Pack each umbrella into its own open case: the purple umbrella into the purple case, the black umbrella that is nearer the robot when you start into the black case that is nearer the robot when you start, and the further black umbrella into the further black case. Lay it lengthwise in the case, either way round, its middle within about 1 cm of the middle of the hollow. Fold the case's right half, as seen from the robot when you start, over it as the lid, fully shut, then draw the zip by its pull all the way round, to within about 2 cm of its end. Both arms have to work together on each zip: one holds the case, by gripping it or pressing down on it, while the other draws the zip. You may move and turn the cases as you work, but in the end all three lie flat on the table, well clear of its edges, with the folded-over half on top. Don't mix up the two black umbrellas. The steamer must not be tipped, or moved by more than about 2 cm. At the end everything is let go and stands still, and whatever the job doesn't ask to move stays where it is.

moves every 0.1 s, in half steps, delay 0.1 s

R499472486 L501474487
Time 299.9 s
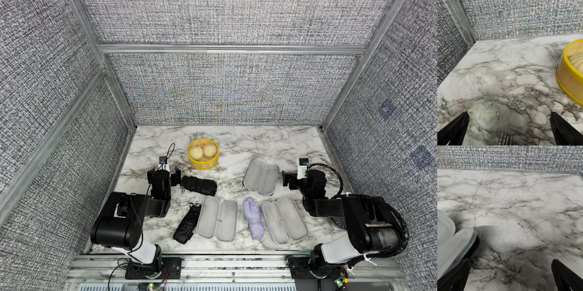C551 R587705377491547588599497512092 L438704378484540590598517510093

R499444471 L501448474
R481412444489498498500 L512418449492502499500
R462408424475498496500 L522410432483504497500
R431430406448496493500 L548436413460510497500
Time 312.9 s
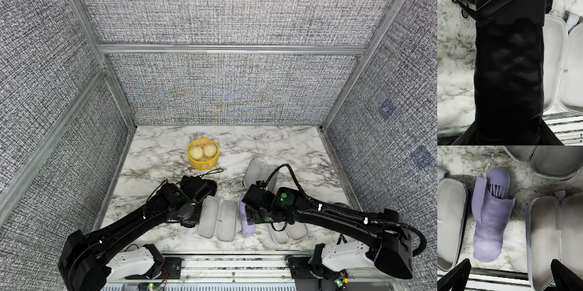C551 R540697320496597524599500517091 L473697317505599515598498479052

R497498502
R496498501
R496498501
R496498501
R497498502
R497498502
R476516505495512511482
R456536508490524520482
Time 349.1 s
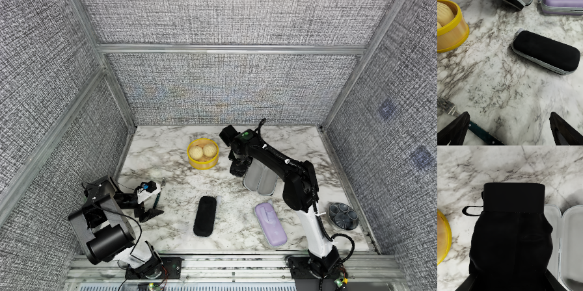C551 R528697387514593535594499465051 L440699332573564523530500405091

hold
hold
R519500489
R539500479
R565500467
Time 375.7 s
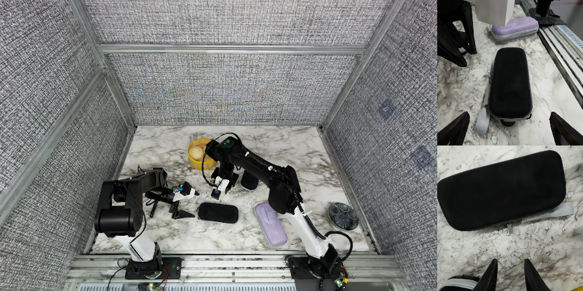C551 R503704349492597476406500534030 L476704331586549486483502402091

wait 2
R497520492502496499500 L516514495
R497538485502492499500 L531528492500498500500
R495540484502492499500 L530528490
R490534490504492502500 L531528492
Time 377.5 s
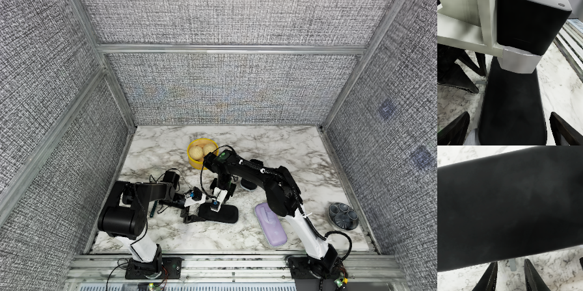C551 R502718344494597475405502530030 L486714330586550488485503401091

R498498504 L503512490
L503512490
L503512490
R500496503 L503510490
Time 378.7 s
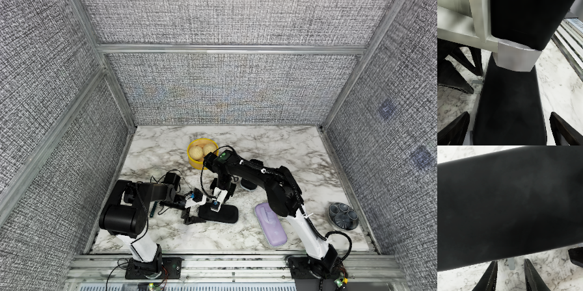C551 R502718344493597476405501530030 L487715329586549487485502401091

R502502499500500500470 L500500500498498501469
R500500500500500500487 L500500500500498500482
L498500501500500500484
L498498501500500500484
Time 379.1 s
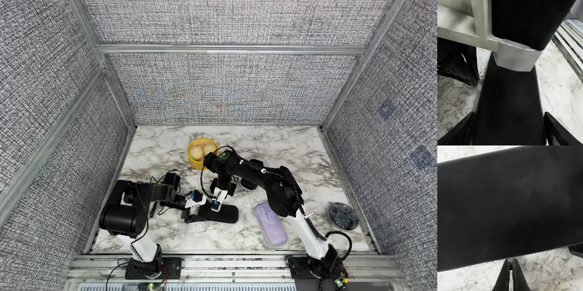C551 R502718344493597476405501530003 L487715329586549488485501401077

L498498501500500500484
R510502497498506501497 L497504500
R522502496498514501497 L495508496
R538502494496524501497 L495508496
R550502491493530500497 L496508498
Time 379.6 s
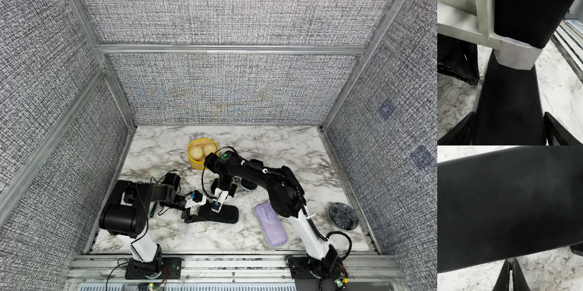C551 R503718344492597478405499532003 L487715329586549487484502401077

R558504492492538499497 L497508500
R565504490490540500497 L496508501
R563502491490544500497 L496510501
R557502490488548501497 L494510502
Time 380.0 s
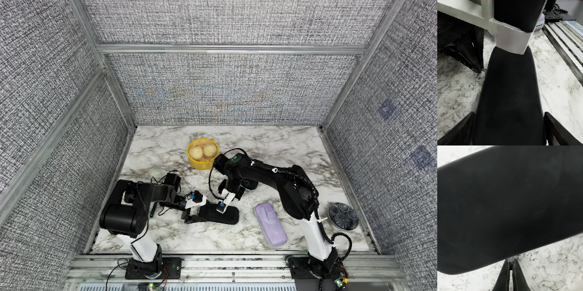C551 R512718342487597480412499548003 L487715328587548487484501401077

R547502490490552503497 L494510502
R537502490491556504497 L494508502
R529502486492560506497 L494508502
R523502483492562509497 L496508501
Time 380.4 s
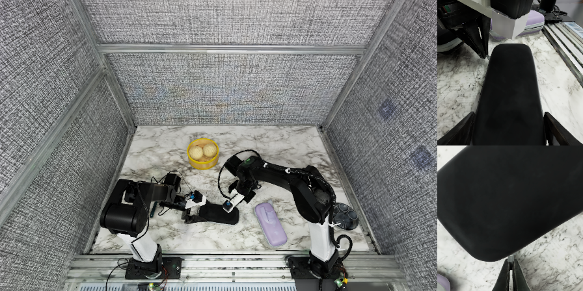C551 R520718340484597482424500565003 L487715328587547486484501401077

R517502480492562509497 L496508501
R513502481493564510497 L496508501
R506502481494564512497 L496508501
R505502479495564511497 L496508501
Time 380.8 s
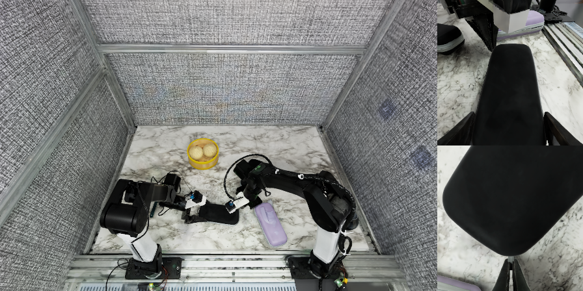C551 R526718336479597486445500584003 L487715328587547486484501401077

R501502477496564508497 L496506501
R498502477496564508497 L496506501
R497502475496564505497 L496506501
R494502475496564505497 L496506501
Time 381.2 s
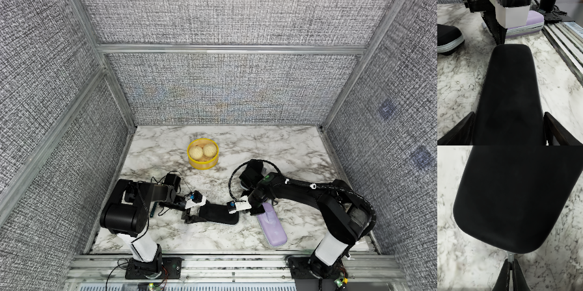C551 R527718331472596493472499596003 L487715328587547487484502401077

R491502474498566504497 L496506501
R488502474499566506497 L497506500
R488502474498566504497 L497506500
R489502478498568504497 L496506501
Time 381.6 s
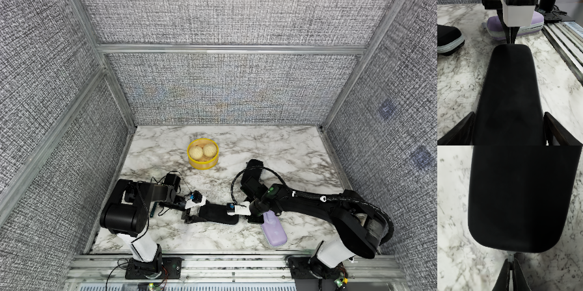C551 R527717323471596502502498600003 L487715328587547487484502401077

R489502481498568504497 L497506500
R487504479499568506497 L497506500
R486504481499568506497 L497506500
R486504481498570504497 L497506500
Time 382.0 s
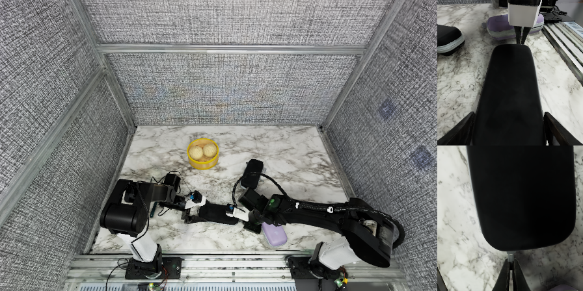C551 R526717319472595509526498596003 L487715328587547487484502401077

R483504483500570503497 L497506500
R481504484500570503497 L497506500
R478504487500570503497 L497506500
R473506487500570503497 L498506501
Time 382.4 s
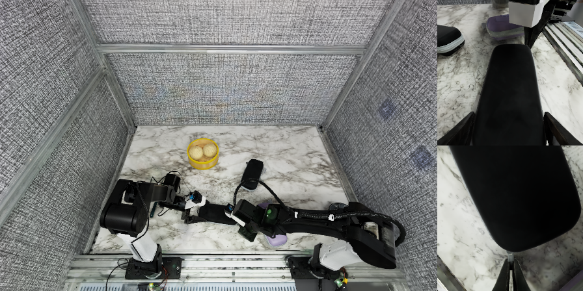C551 R523717314475595518553498585003 L487715328588546487484503401077

R466504490500568503497 L498506501
R464504494500568503497 L497506502
R463504500500568503497 L497504502
R463506500500568503497 L498506501
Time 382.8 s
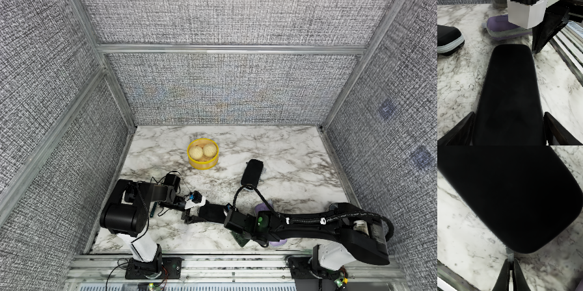C551 R519717311481595524575498566003 L487715328588546487484502401077

R461508504500568503497 L498506501
R460508507500568503497 L498504501
R455508510501566504497 L498504501
R452508513501564504497 L498504501
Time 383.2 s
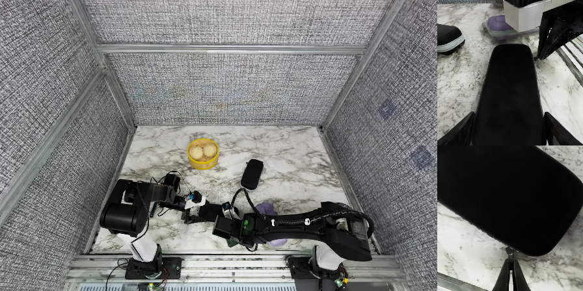C551 R513717310491596528592497539003 L487715328588546487484502401077

R446510515502558503497 L498504501
R445510516504552505497 L498504501
R455510516504540505497 L498504501
R462510516504534505497 L498504501
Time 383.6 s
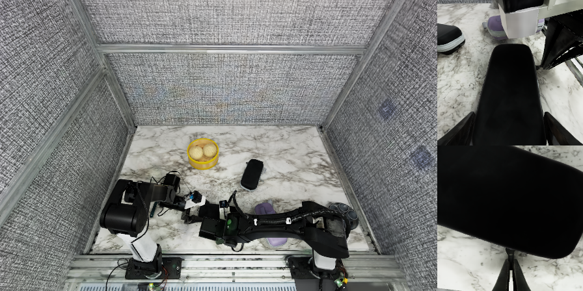C551 R507717311497596529598497519003 L487715328588546487484502401077

R462510516504530505497 L500504500
R457510516505528506497 L500504500
R457510516506526505497 L500504500
R465510516506520505497 L500504500
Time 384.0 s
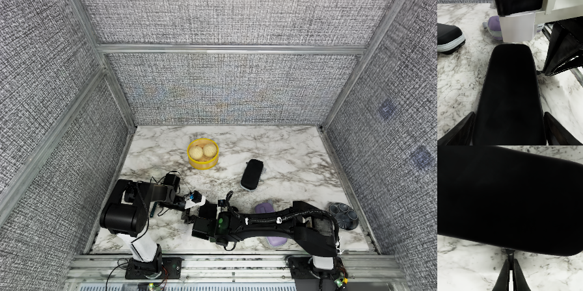C551 R503717311501596529600497506003 L487715328588546487485501401077

R465510516506518505497 L500504500
R465510516506516505497 L500504500
R462510516506518505497 L500504500
R463510517506516505497 L500504500
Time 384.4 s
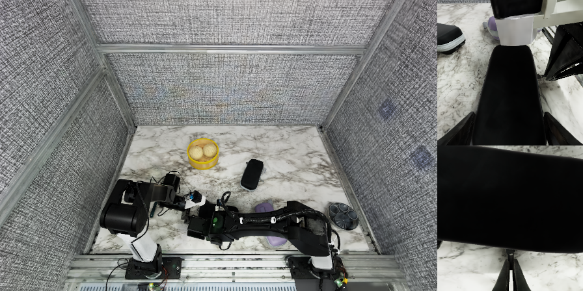C551 R501717312503596529600497500003 L487715328588546487485501401077

R469510515506512505497 L500504500
R473510515506508505497 L500504500
R476510515508506507497 L500504500
R476510515506506505497 L500504500
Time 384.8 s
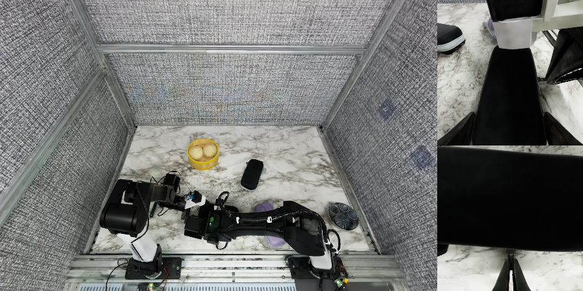C551 R500717312504596528600497497003 L487715328588546487485501401077

R478510514506504505497 L500504500
R476510515506504505497 L500504500
R481510514506504505497 L500504500
R485510513506504505497 L500504500
